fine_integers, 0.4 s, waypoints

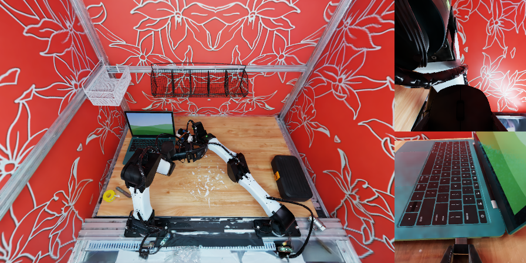R 489 194 12, 5 91 -41, 100 -5 0, 14. L 331 40 166, 17 -98 4, 6 5 100, 58. Camera -137 67 870, 65 0 -76, 0 -100 0
48865,19364,1192,-15595,-14794,-10058,1366,33110,3987,16607,15187,1863,789,5827

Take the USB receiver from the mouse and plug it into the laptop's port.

48503,19647,911,-15605,-14821,-9935,3390,33100,3980,16611,15190,1869,781,1701
